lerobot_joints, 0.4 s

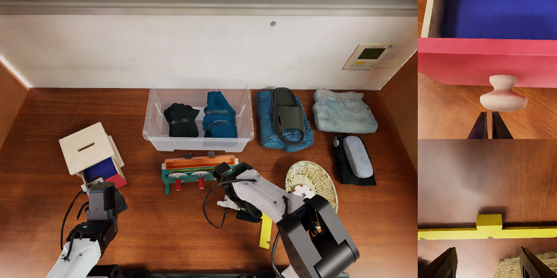R joints 32 102 58 -67 19 -39, 204 -182 48, -12 -46 -88, 97 -26 0, 45. L joints 1 59 18 -13 -21 -25, 244 313 57, 53 37 -76, 55 -83 -1, 5. Camera 60 -15 820, 47 -1 -88, 0 -100 1
{"right_j1.pos": 32.3, "right_j2.pos": 101.8, "right_j3.pos": 57.6, "right_j4.pos": -67.3, "right_j5.pos": 19.2, "right_j6.pos": -38.7, "right_grip.pos": 47, "left_j1.pos": 0.8, "left_j2.pos": 59.0, "left_j3.pos": 18.2, "left_j4.pos": -12.7, "left_j5.pos": -20.9, "left_j6.pos": -25.2, "left_grip.pos": 5}

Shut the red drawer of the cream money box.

{"right_j1.pos": 32.2, "right_j2.pos": 106.1, "right_j3.pos": 55.7, "right_j4.pos": -62.8, "right_j5.pos": 19.5, "right_j6.pos": -39.3, "right_grip.pos": 48, "left_j1.pos": 7.2, "left_j2.pos": 71.2, "left_j3.pos": 25.6, "left_j4.pos": -5.3, "left_j5.pos": -15.5, "left_j6.pos": -18.1, "left_grip.pos": 5}
